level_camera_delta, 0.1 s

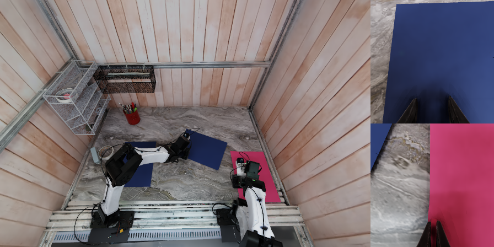R 277 866 314, 1 90 44, 100 -1 -1, 8. L -17 875 507, 27 77 58, 91 0 -42, 40. Camera 890, -1 77 64, 100 1 0

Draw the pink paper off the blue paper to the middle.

R498491511506498500492 L497494497494501504501
